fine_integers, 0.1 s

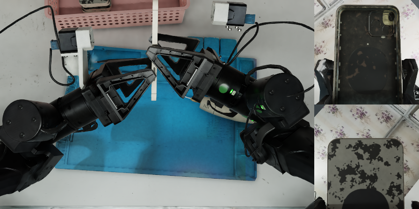R 262 -7 340, 39 87 29, 63 -2 -78, 86. L 234 7 317, 38 -87 31, -64 -1 77, 70. Camera -5 -6 859, 32 0 -95, 0 -100 0
26239,-746,33959,-13223,-1318,-8870,8627,23393,675,31693,13024,-1359,8944,7006

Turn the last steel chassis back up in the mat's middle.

26205,-883,34289,-13089,-1268,-8917,8682,23394,676,31693,13024,-1358,8944,2949
